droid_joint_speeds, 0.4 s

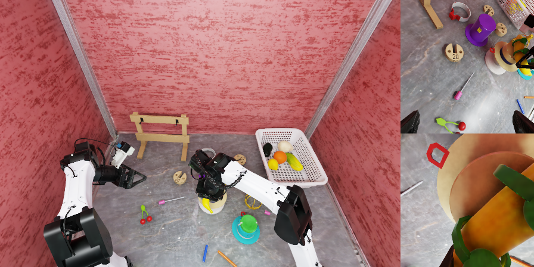R joints 49 123 113 -73 -4 61, 281 38 122, 3 12 -99, -20 -97 -13, 25. L joints 25 91 80 -73 50 48, 321 311 222, 39 -66 -65, -55 -73 41, 91. Camera -97 72 888, 69 0 -72, 1 -100 2

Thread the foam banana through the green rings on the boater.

[0.01, 0.00, -0.01, 0.01, 0.00, 0.01, 0.60, 0.00, 0.00, 0.00, 0.00, 0.00, 0.00, 0.00]
